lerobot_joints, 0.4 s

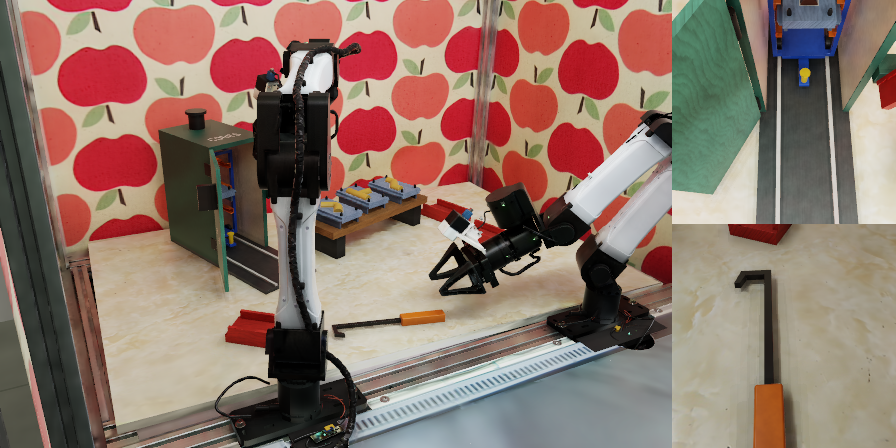R joints 53 61 9 23 -19 -10, 134 -36 77, 24 86 -46, 96 -27 0, 57. L joints -30 93 103 -67 -33 -40, 377 192 295, 66 24 -71, 34 -94 -1, 79. Camera -699 577 632, 83 -40 -40, -43 -90 0
{"right_j1.pos": 52.7, "right_j2.pos": 60.6, "right_j3.pos": 9.0, "right_j4.pos": 22.8, "right_j5.pos": -19.3, "right_j6.pos": -10.5, "right_grip.pos": 62, "left_j1.pos": -30.1, "left_j2.pos": 92.7, "left_j3.pos": 102.8, "left_j4.pos": -67.1, "left_j5.pos": -32.9, "left_j6.pos": -39.7, "left_grip.pos": 84}

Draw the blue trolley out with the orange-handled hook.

{"right_j1.pos": 51.9, "right_j2.pos": 63.2, "right_j3.pos": 7.3, "right_j4.pos": 26.9, "right_j5.pos": -21.0, "right_j6.pos": -11.4, "right_grip.pos": 62, "left_j1.pos": -30.1, "left_j2.pos": 92.7, "left_j3.pos": 102.8, "left_j4.pos": -67.1, "left_j5.pos": -32.9, "left_j6.pos": -39.7, "left_grip.pos": 84}
